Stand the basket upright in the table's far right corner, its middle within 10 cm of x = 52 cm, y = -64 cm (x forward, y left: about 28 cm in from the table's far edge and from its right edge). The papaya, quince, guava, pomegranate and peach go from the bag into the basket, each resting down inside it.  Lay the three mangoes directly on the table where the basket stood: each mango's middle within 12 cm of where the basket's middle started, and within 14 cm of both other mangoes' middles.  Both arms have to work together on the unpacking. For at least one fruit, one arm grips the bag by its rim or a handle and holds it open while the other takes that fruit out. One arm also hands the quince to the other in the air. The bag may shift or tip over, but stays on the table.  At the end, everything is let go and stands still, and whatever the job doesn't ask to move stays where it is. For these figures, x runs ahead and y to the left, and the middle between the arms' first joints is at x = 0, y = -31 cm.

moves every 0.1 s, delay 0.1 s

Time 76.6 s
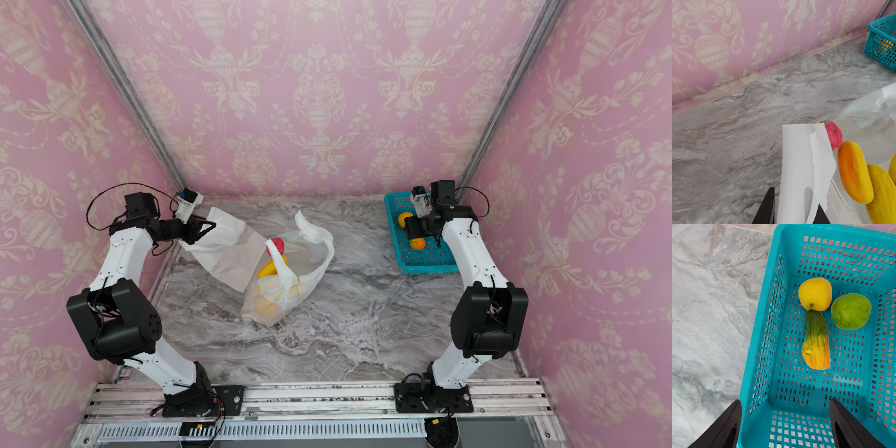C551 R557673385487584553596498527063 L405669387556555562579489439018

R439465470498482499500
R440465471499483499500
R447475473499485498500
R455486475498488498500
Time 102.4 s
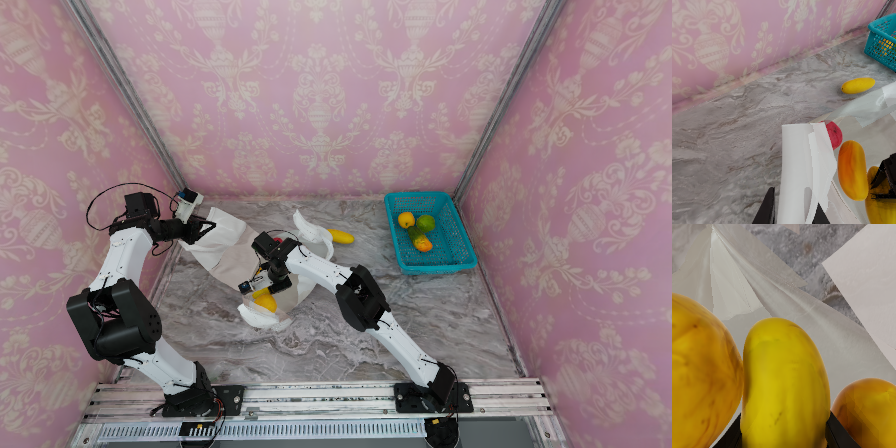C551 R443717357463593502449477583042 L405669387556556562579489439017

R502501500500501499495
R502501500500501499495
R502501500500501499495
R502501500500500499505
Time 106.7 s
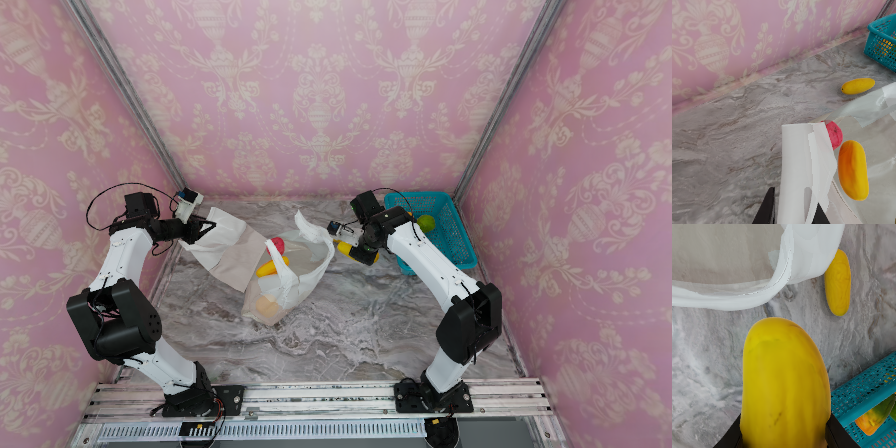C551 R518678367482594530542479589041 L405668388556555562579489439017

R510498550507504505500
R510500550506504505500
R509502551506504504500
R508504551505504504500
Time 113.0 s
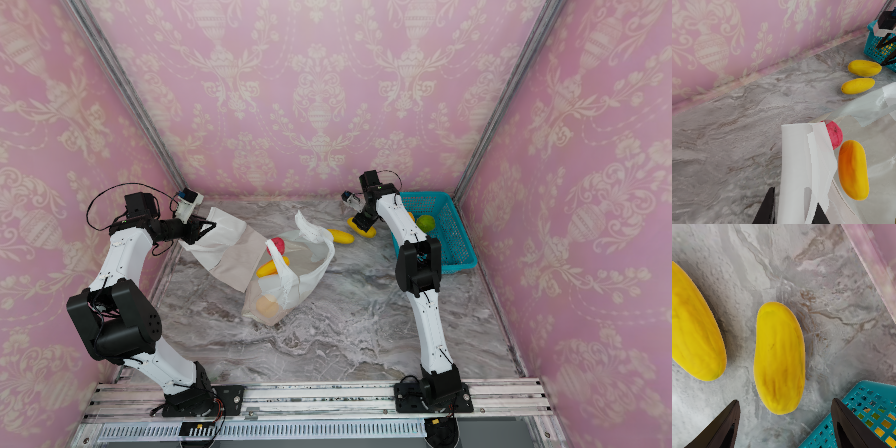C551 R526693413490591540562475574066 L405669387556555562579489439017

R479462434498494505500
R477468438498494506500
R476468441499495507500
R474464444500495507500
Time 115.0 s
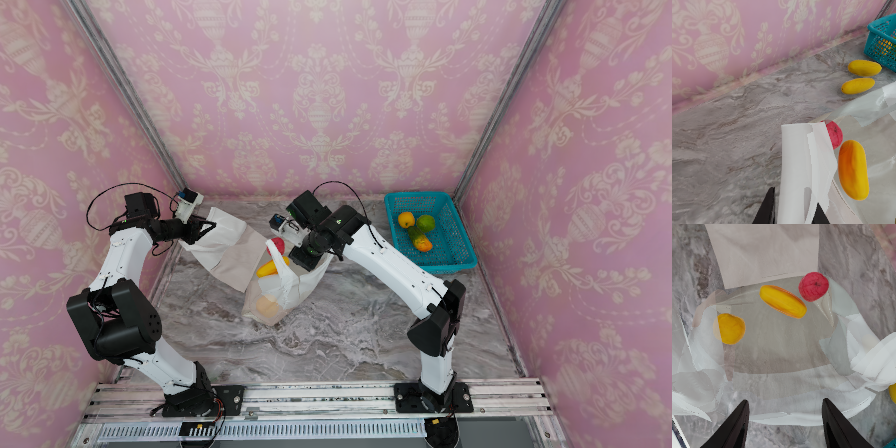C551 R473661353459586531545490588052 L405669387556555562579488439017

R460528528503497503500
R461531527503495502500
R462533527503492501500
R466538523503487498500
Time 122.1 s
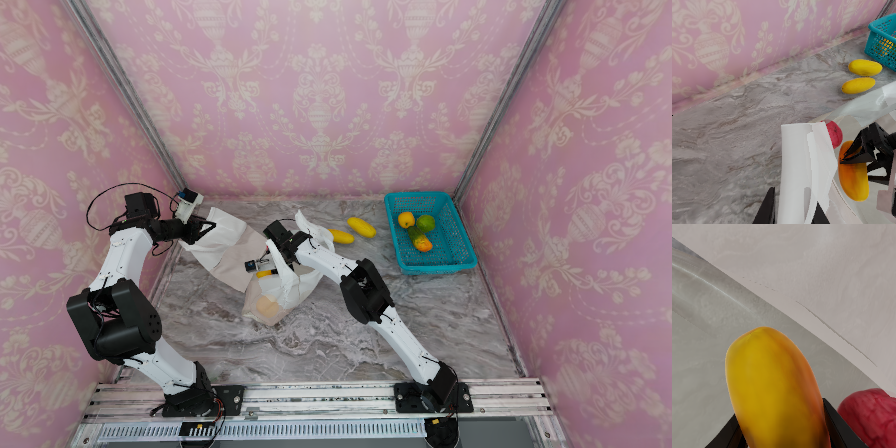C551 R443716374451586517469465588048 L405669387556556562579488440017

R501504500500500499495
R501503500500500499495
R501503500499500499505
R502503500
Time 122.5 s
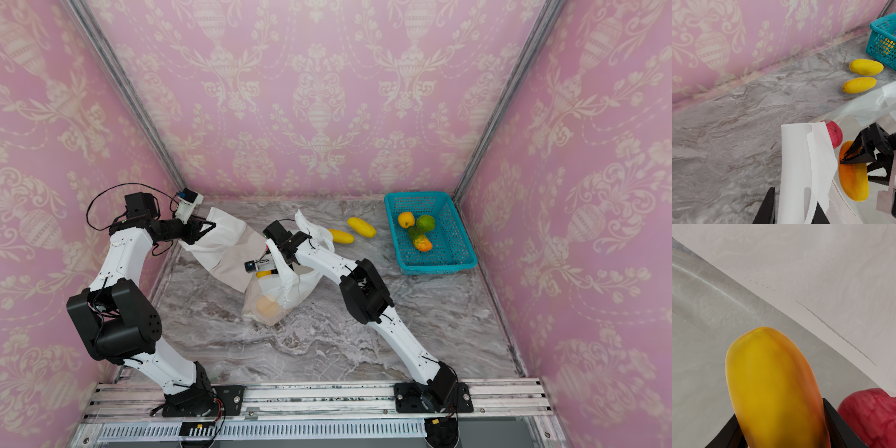C551 R443716374451586517469465588048 L405669387555556562579489440017

R502502500
R502502499 L501498500
R502502499 L502499500
R502502499
R502502499
R502502499
R502502499
R502502499
R502502499
R502502499
R502502499
R501502499
R501502499
R501502499
R501502499
R501502499
R501502499
R501502499
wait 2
R507478498499505501500
R514454496498511502500
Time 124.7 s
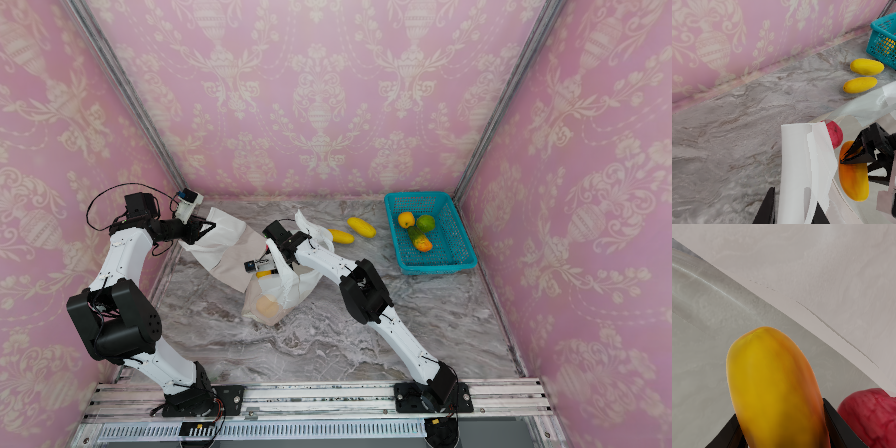C551 R443716374452586517469465588048 L404669387555556562579489440017

R521432491497515503500
R526412487498518504500 L499499501
R517419492501514506500 L495501502499497502500
R506429500505510508500 L492504502498496504500
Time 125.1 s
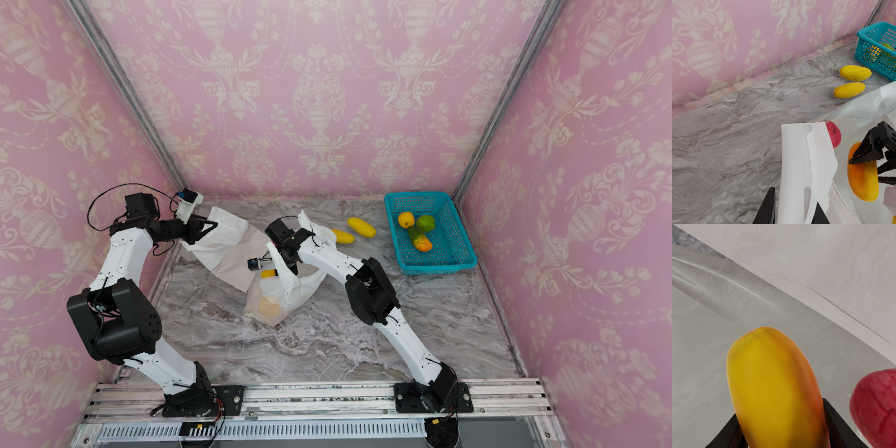C551 R451708369459590515480475595048 L407667387560552561576487437017

R509426497505511509500 L492504501497496504500
R518419488504514509500 L493505501497496504500
R515422490505511509500 L494504501497496504500
R504425496508507511500 L495503501498497503500
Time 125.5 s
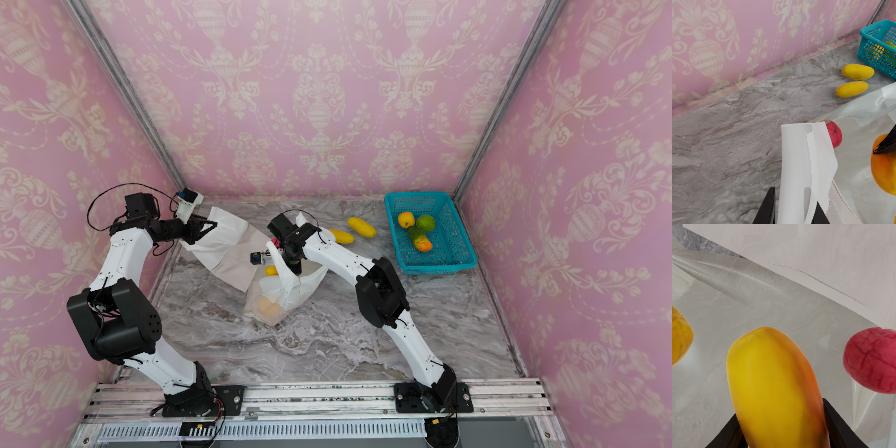C551 R458699366463591517490478597048 L406668387558554562578488438017

R505420494508509512500 L496501500499498501500
R515417485505512510500
R513423486505511510500
R507430492507507510500
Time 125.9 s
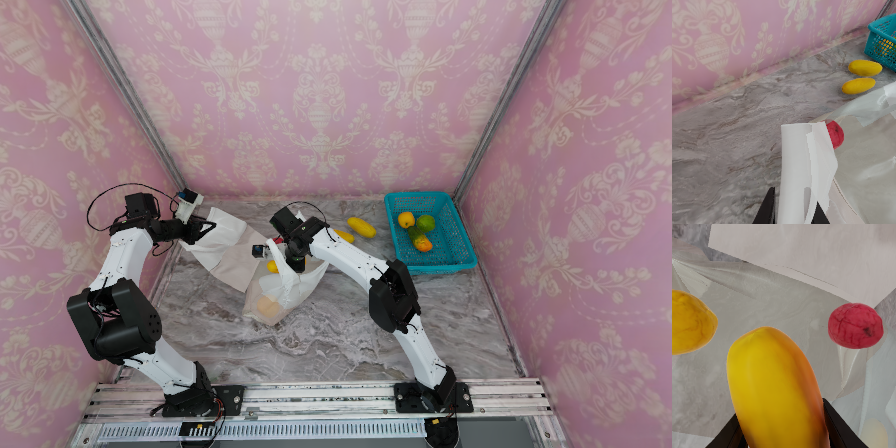C551 R462687363463590521499478597048 L405669388556555562579489439017

R514429488507506510500
R525425481506506508500
R521429483507505509500
R531421479509501510500
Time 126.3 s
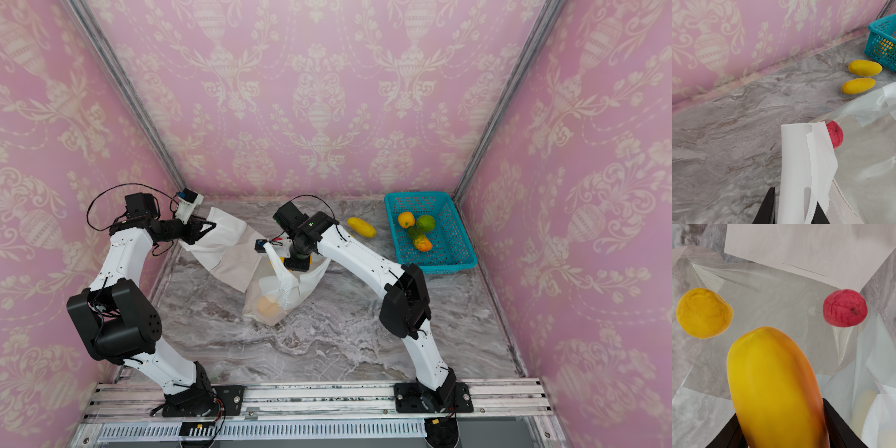C551 R467677358464590522505478597048 L405669387556555562579488439017

R541424475509498509500
R533440480507497507500
R534450485508495508500
R535462490508494508500
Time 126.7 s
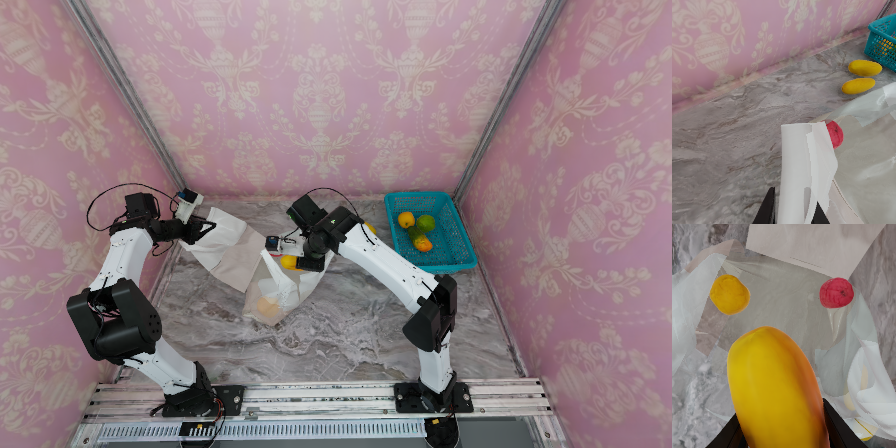C551 R478665352462589524504476597048 L405669387556555562579488439017

R540470490507493507500
R540468494509493509500
R538468495511492510500
R536472496511491510500
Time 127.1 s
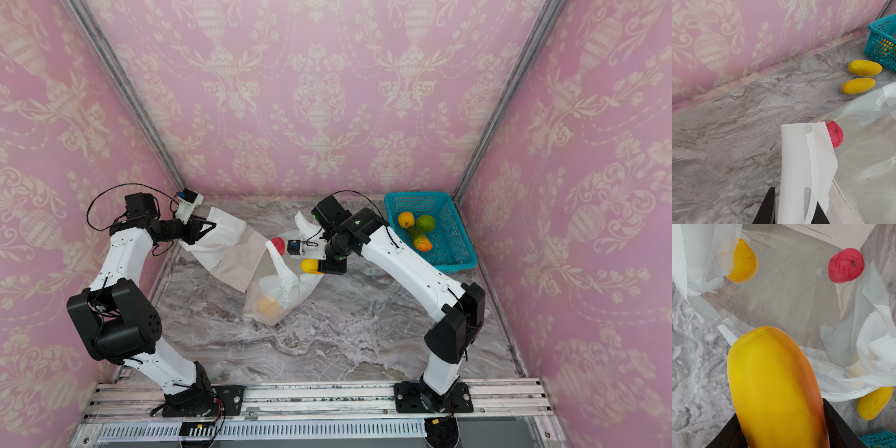C551 R494668349465591520501479598048 L405669387556555562579488439017

R531477507512490510500
R527481517512490511500
R524484524512489510500
R518485530512489509500
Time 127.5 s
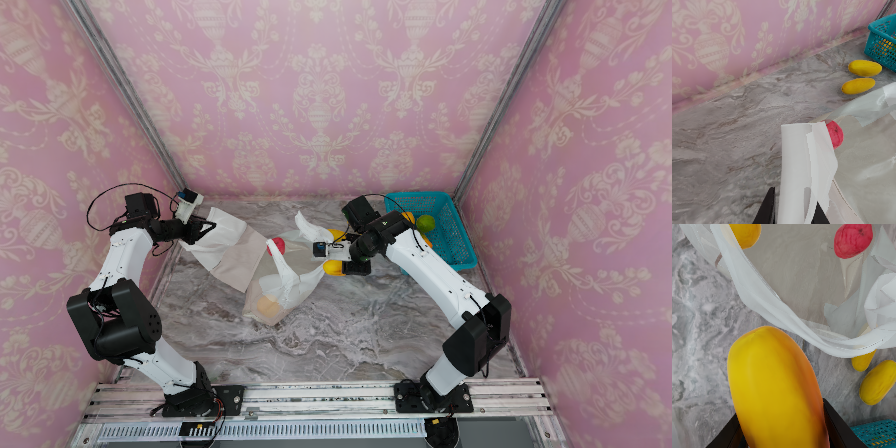C551 R507672352463591518498480598048 L405669387556555562579488439017

R511485534513488509500
R507489537512488508500
R506492541512489508500
R507489543513490508500
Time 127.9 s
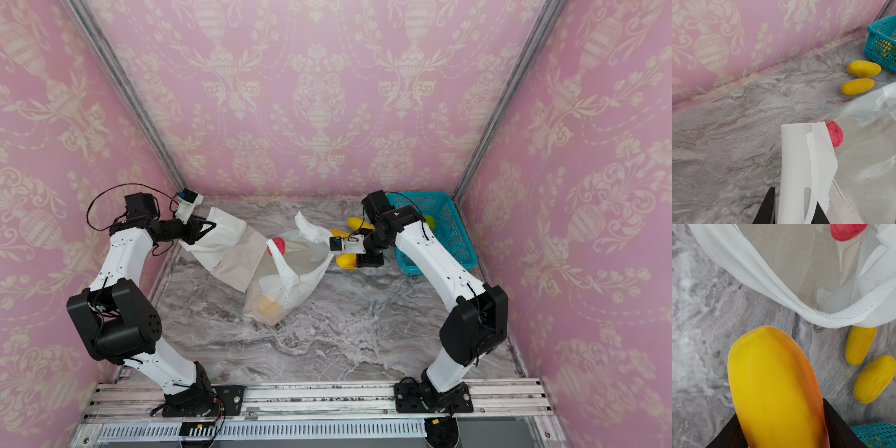C551 R514678361461591515493480598048 L405669387556555562579488439017

R507485544514490508500
R507484545515490507500
R508486545514490507500
R509487544514490506500
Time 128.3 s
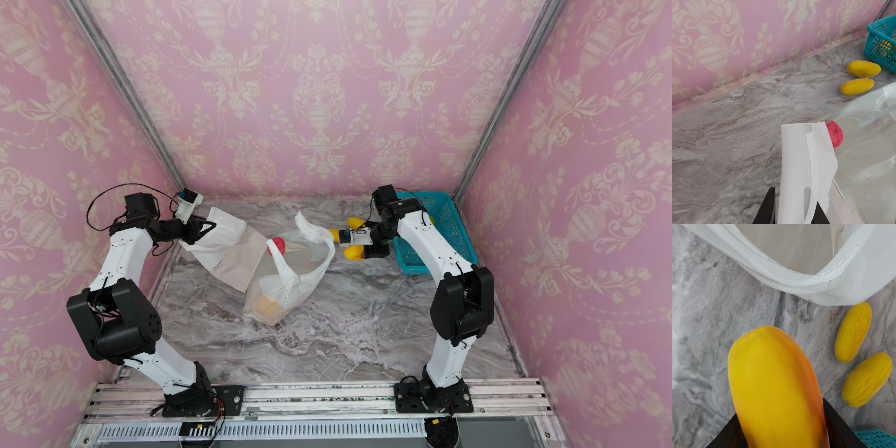C551 R520683373459590515488479597048 L405669387556555562579488439017

R507492542513490506500
R506497540513490506500
R504500538513490505500
R501505534513491505500
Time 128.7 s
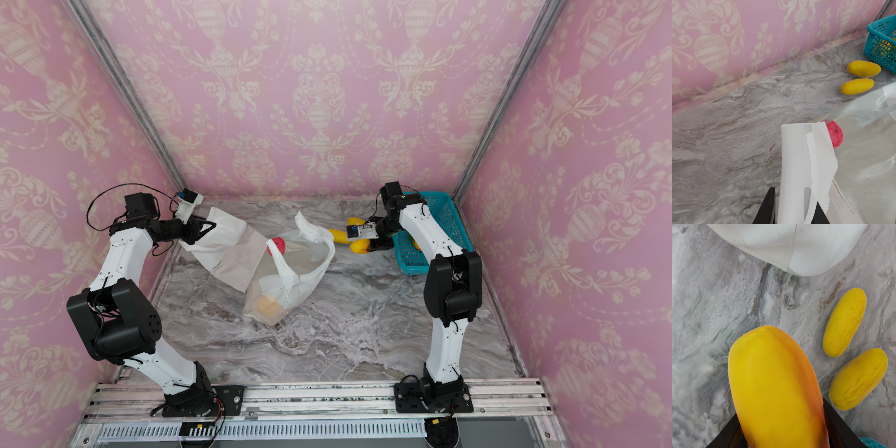C551 R524692383458590513482478596047 L405669387556555562579488439017

R498507532514492505500
R496508530514492505500
R493512526512493505500
R491514523511495505500
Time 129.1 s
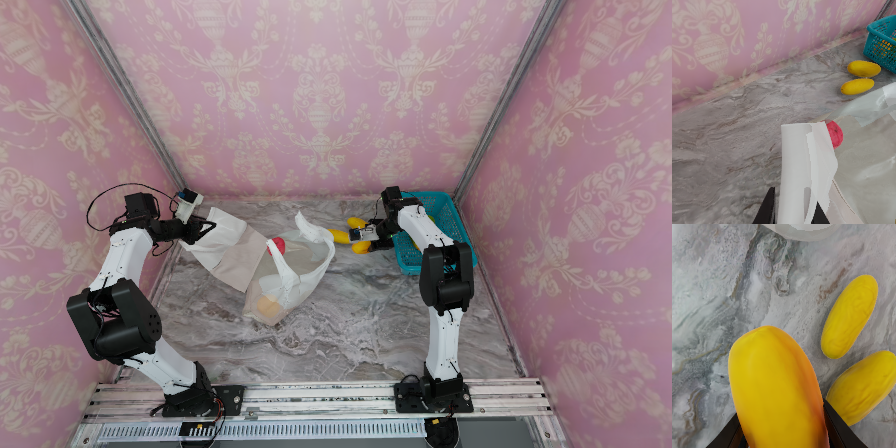C551 R525703389457589513477475594047 L405669387556555562579488439017

R491511520511496505500
R490503519511496505500
R490493519512497505500
R489490518511497505500
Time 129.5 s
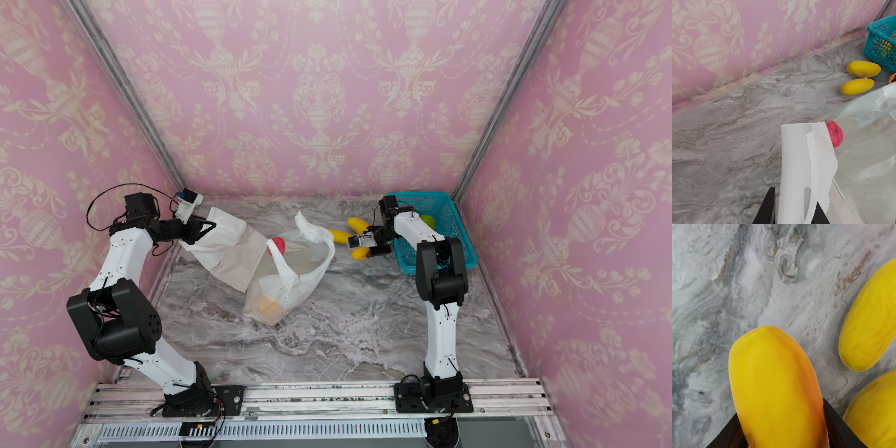C551 R525713391457589513476475594047 L405669387556555562579488439017

R489489515510497505500
R490490515509498505500
R490490513509498505500
R490489512508498505500
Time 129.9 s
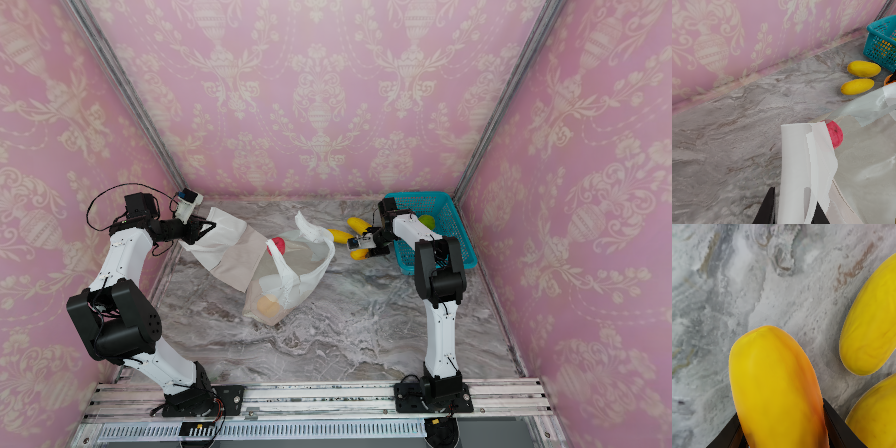C551 R525716392456589515476473593047 L405669387556555562579488439017

R489488513508498505500
R489489512508498505500
R489490511507498504500
R490489510506498504500
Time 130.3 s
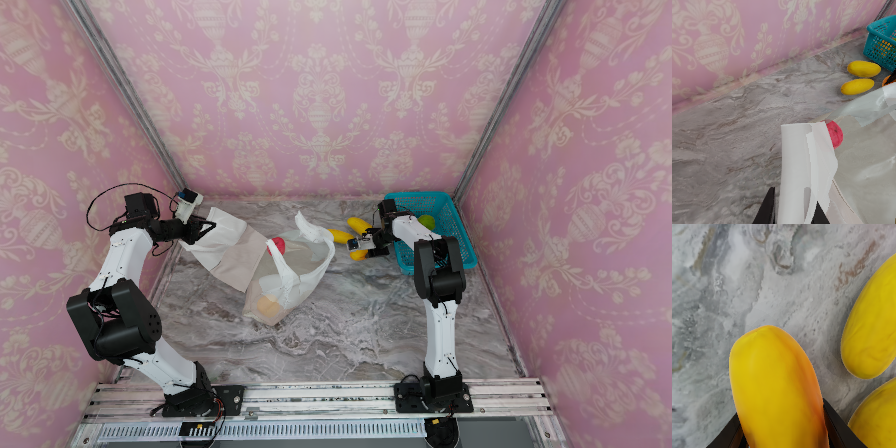C551 R524717392455588516476471593047 L405669387556555562579488439017

R491489509506498504500
R491488509506498504500
R491489509506498503500
R491489509506498503500
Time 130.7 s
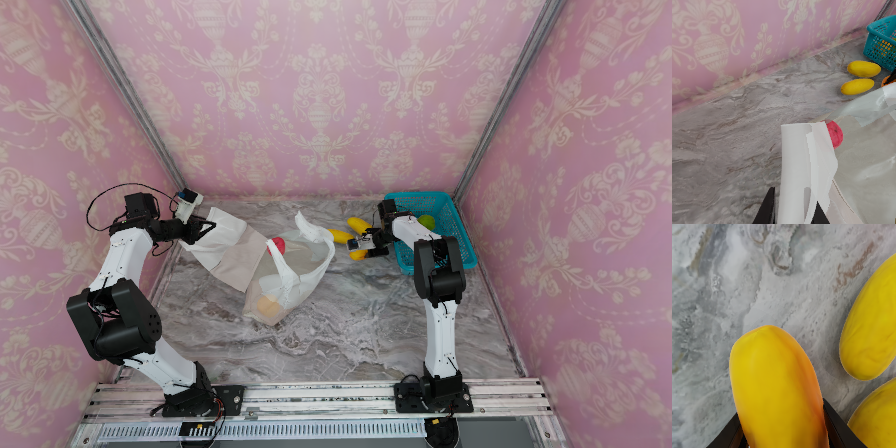C551 R524717393455588516476470592047 L405669387556555562579488439017

R492489507505498503500
R494490505504499502500
R496491504503499502500
R498492503
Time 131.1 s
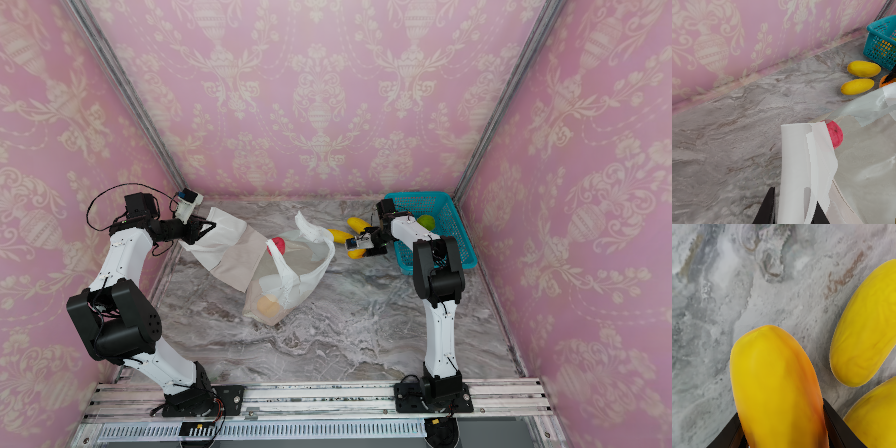C551 R522716394453587518475467591047 L405669387556555562579488439017

R499493502
R500493502
R500494502
R501494502
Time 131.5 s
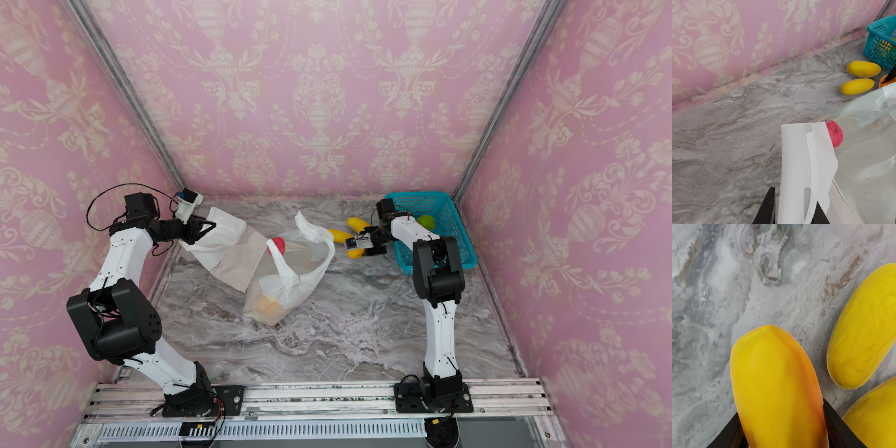C551 R521716394452586518475467591047 L405669387556555562579488439017

R501494502
R501494502
R501494502
R501494502
R501495502
R500495501
R500496501
R500496501
R500496501
R500497500
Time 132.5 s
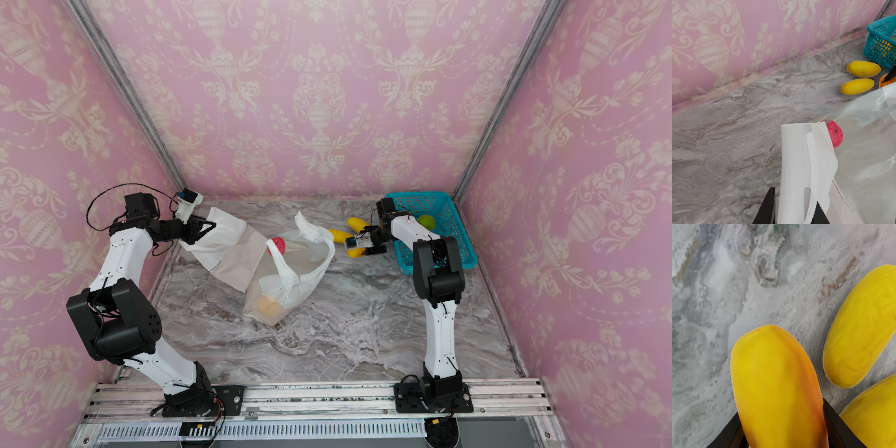C551 R521715395452586519475466591047 L405669387556555562579488439017

hold
hold
hold
R501502499499500500517
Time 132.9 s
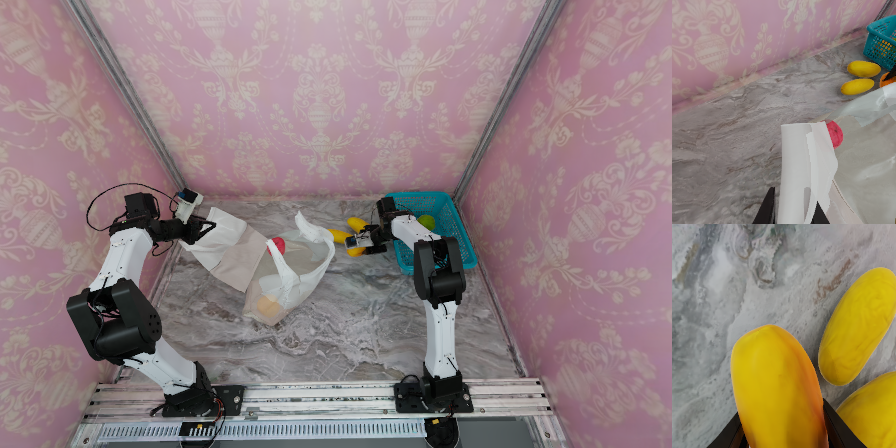C551 R521714395452586520475465590047 L405669387556555562579488439017

R501502499499500500517
R500502499499500500511
hold
hold
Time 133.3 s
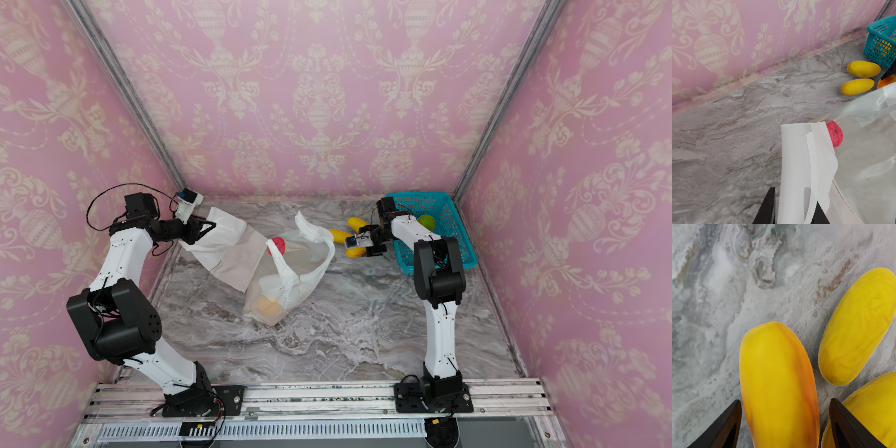C551 R521714395452586520475465590063 L405669387556555562579488439017

hold
R507479497
R514456493
R509434487499503501500
R505421483498505502500
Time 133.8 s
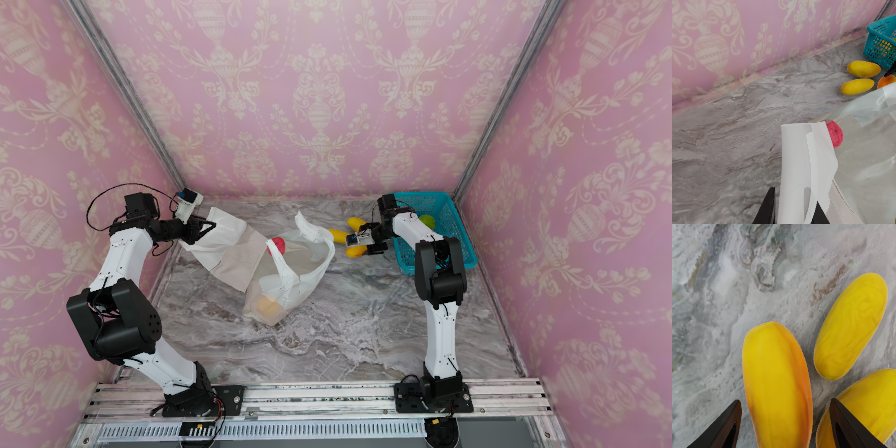C551 R523705395452585520475465590063 L405669387556555562579488439017

R491424475495509503500
R481435470491512503500
R473449459487515504500
R468455454486516503500
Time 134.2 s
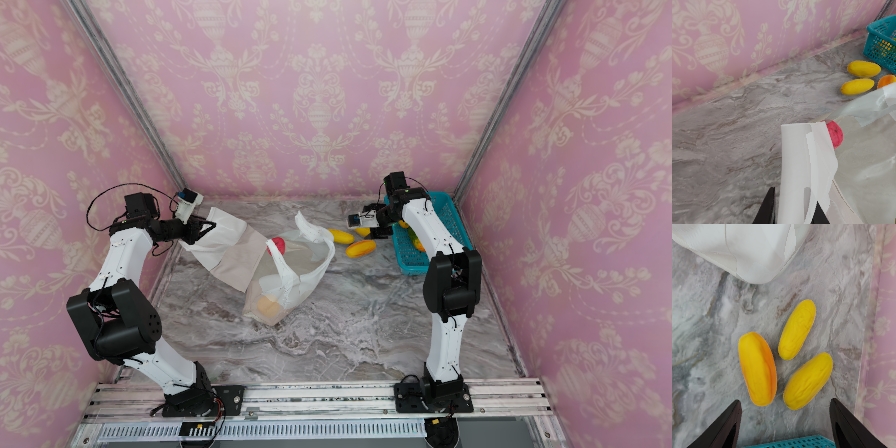C551 R518678389449582525484462591063 L405669387556555562579488439017

R470460449487518503500
R473460448489519502500
R477469454490519502500
R481480460490518501500
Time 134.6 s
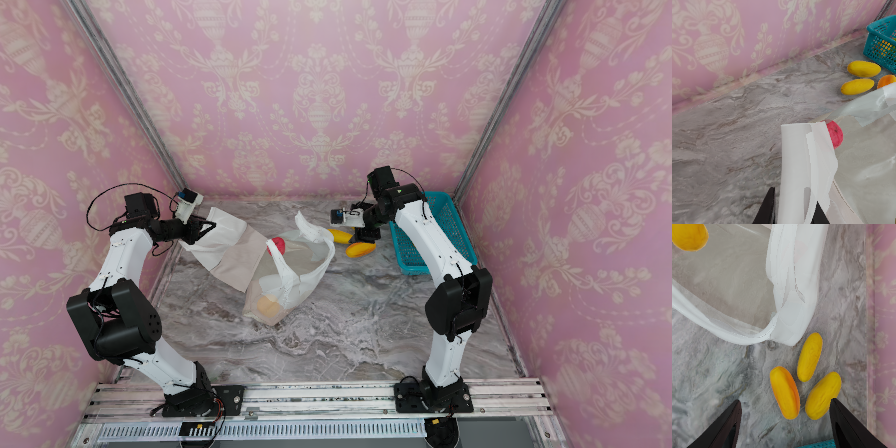C551 R506661372447581525496468595063 L405669387556555562579488439017

R485492468490517499500
R481502474490517499495
R475505477491517499495
R472505479492516499490
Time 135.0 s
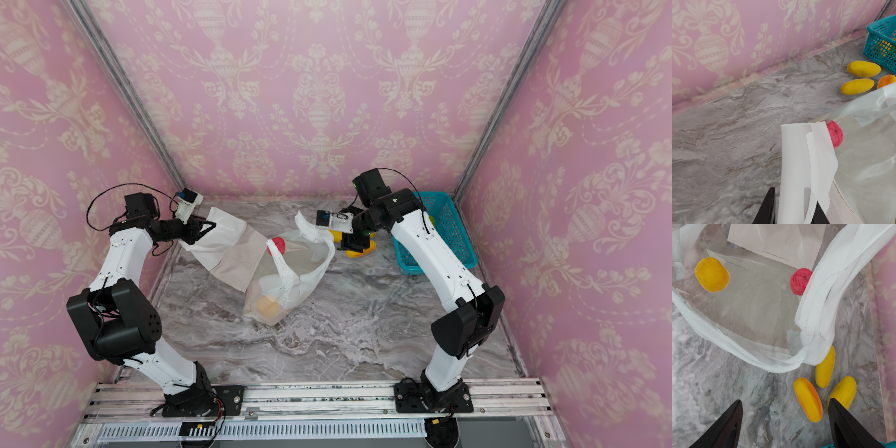C551 R498656360448582524506476597059 L405669387556555562579488439017

R468505486494516500493
R465505492496517501500
R463504497498517501500
R460507504498517502500
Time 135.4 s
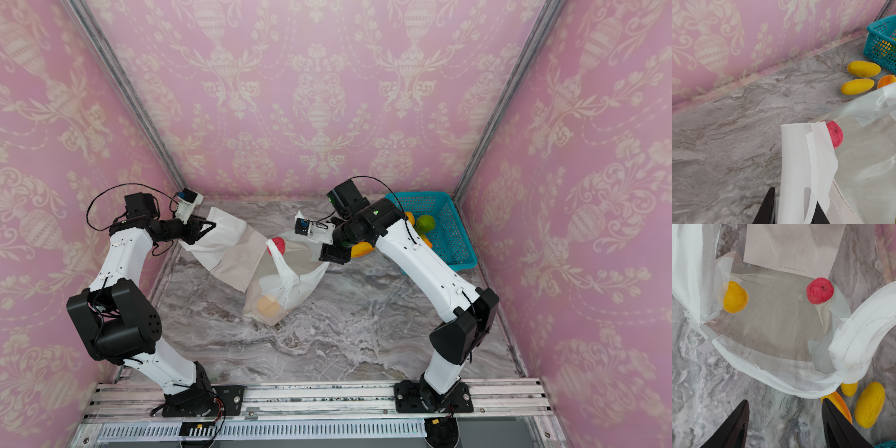C551 R487656352449583523515482597052 L405669387556555562579488439017

R457513511498517502500
R456519516497517501500
R458526523497517501500
R461528529498516502500
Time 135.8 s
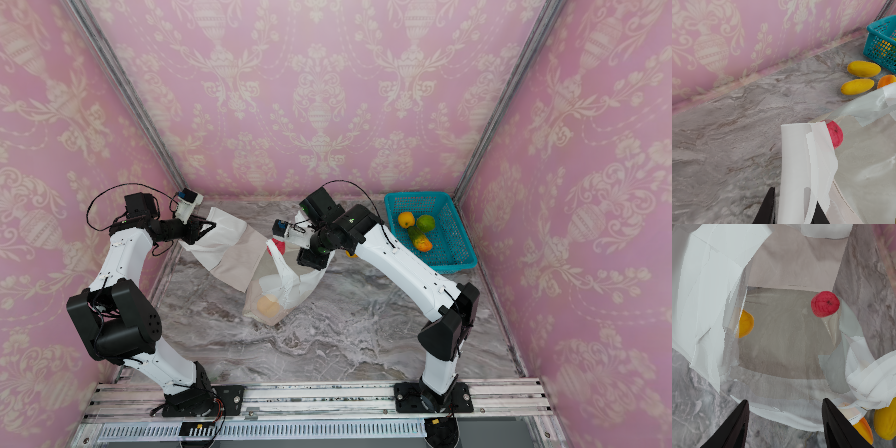C551 R473659351450583525525486596052 L405669387556555562579488439017

R464529532499516502500
R467531535500513501500
R467532536501509500500
R469534535501506499500
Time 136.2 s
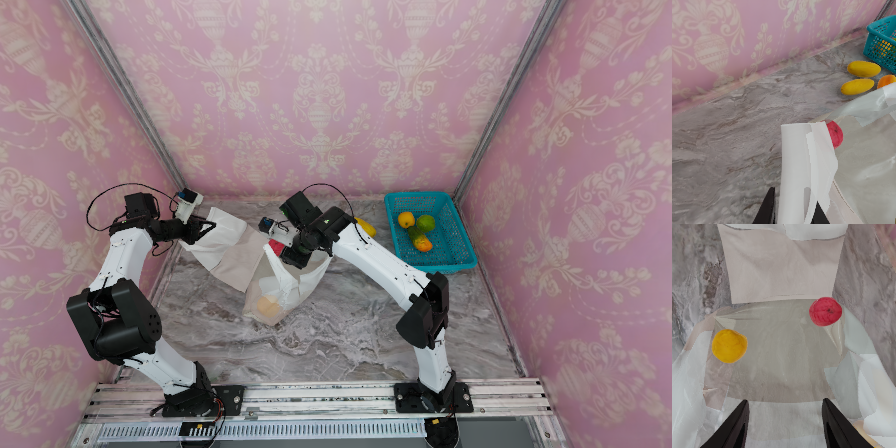C551 R464667358452584527534490593052 L405669387556555562579488439017

R475538536503501496500
R481542536504496493500
R486544536505492491500
R492546537508489492510
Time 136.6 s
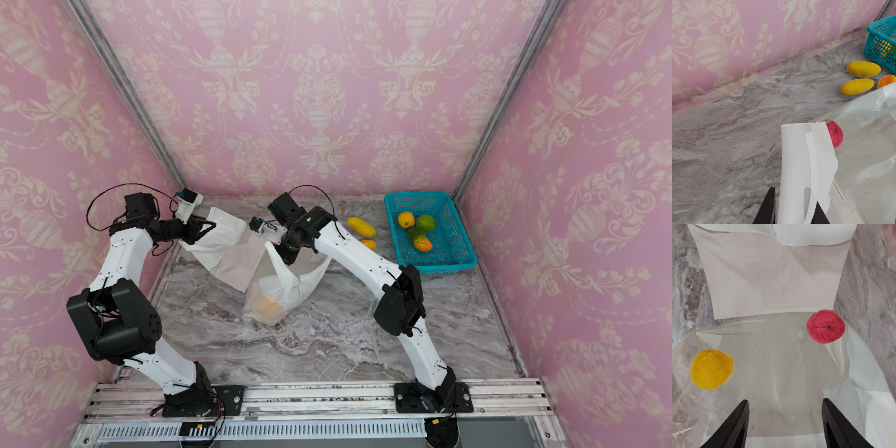C551 R455676366453584526530487594052 L405669387556555562579488439017

R498548538510488494510
R499548537512487496506
R495547539515487501510
R492546538516488504510
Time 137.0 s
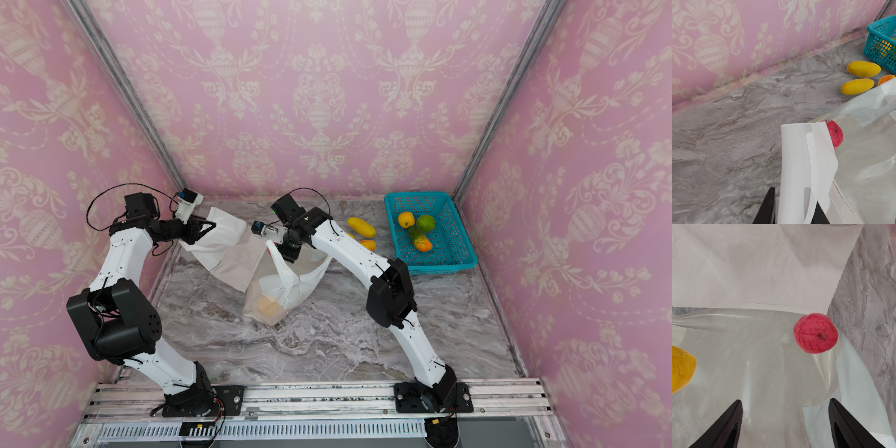C551 R456686375453584528518478596066 L405669387556555562579488439017

R492537531514491505505
R491524530515492507510
R490516529515493508510
R492516526513494508506
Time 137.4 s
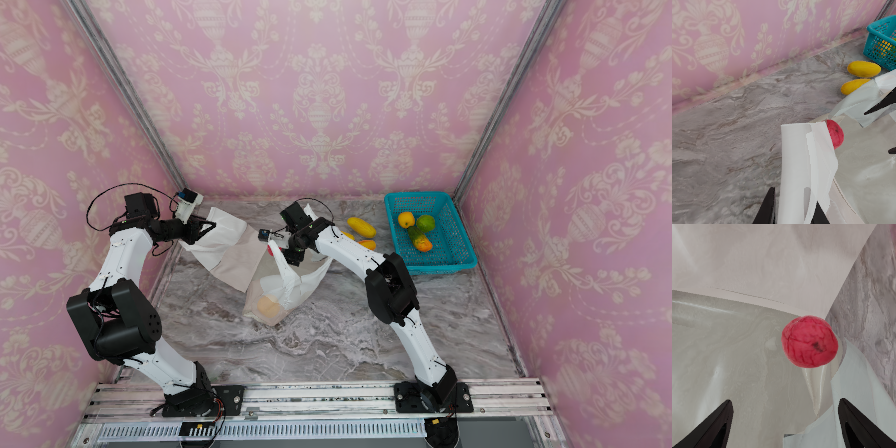C551 R456697382448579531510470595081 L405669387556555562579488439017

R494515524511496506500
R495514521509497505500
R496512516507498504500
R498518513505498502505
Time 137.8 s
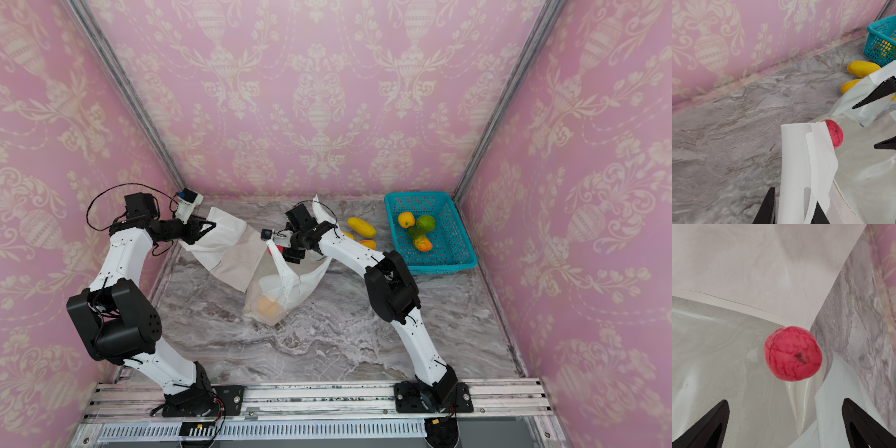C551 R454697386441573535508462592081 L405669387556555562579488439017

R500522511504498501505
R500523512504499501500
R501525513504499501500
R501526513503499501500
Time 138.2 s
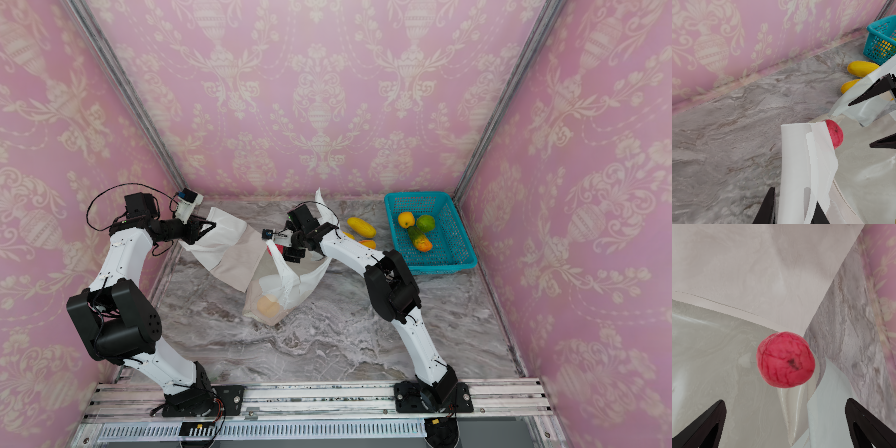C551 R454697388438570536507459591086 L405669387556555562579488439017

R501525511
R501525508
R502525506
R502525505
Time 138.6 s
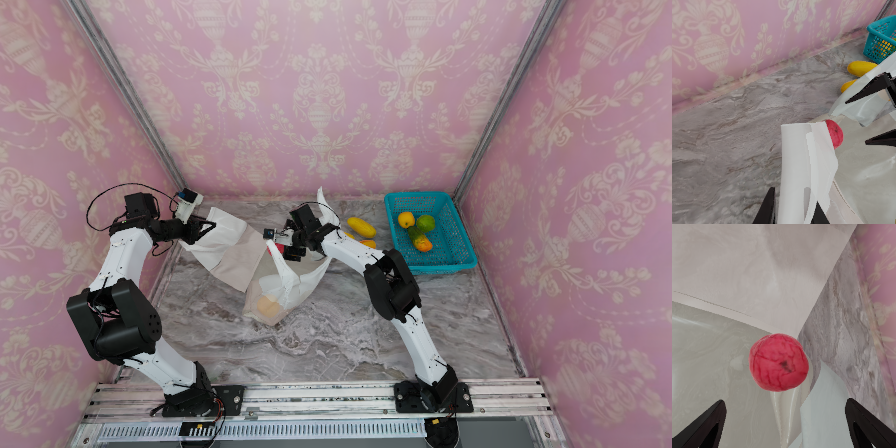C551 R453697389436568537506457590086 L405669387556555562579488439017

R502525505
R502525505
R503523504
R504516503
